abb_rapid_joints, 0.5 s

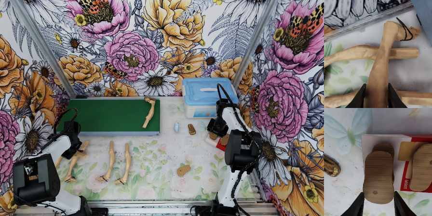R joints -9 114 92 -65 -2 24, 385 -354 83, 6 2 -100, -53 -84 -5, 43. L joints 14 93 55 -36 -28 -52, 293 457 68, 13 50 -85, 94 -33 -6, 32. Camera -104 -49 901, 65 -1 -76, -1 -100 0
T_ROB_R: MoveAbsJ [-8.9,114.2,91.9,-65.2,-2.0,23.5], vmax, fine, tool0;
T_ROB_R: g_MoveTo 42.9;
T_ROB_L: MoveAbsJ [14.0,92.5,54.6,-36.5,-28.0,-52.1], vmax, fine, tool0;
T_ROB_L: g_MoveTo 31.7;

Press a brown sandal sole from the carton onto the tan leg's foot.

T_ROB_R: MoveAbsJ [-1.9,96.3,92.6,-75.6,-26.4,14.0], vmax, fine, tool0;
T_ROB_R: g_MoveTo 39.9;
T_ROB_L: MoveAbsJ [4.2,71.0,48.7,-30.4,0.3,-37.1], vmax, fine, tool0;
T_ROB_L: g_MoveTo 0.0;
